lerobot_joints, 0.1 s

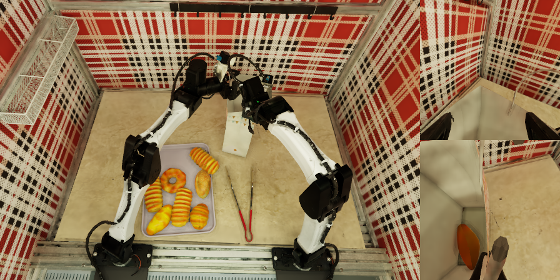R joints 28 107 108 -56 29 35, 451 -156 261, 67 -19 -72, -28 -96 0, 2. L joints -27 137 130 1 40 -5, 548 -91 309, 39 -92 -9, -90 -40 15, 77. Camera -125 15 970, 53 0 -85, 2 -100 1
{"right_j1.pos": 27.9, "right_j2.pos": 106.8, "right_j3.pos": 108.0, "right_j4.pos": -56.4, "right_j5.pos": 29.0, "right_j6.pos": 34.7, "right_grip.pos": 2, "left_j1.pos": -26.6, "left_j2.pos": 136.7, "left_j3.pos": 129.6, "left_j4.pos": 1.1, "left_j5.pos": 40.0, "left_j6.pos": -4.8, "left_grip.pos": 82}

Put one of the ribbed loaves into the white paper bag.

{"right_j1.pos": 27.9, "right_j2.pos": 106.8, "right_j3.pos": 108.0, "right_j4.pos": -56.4, "right_j5.pos": 29.0, "right_j6.pos": 34.7, "right_grip.pos": 0, "left_j1.pos": -26.6, "left_j2.pos": 136.7, "left_j3.pos": 130.0, "left_j4.pos": 1.1, "left_j5.pos": 40.0, "left_j6.pos": -4.8, "left_grip.pos": 82}
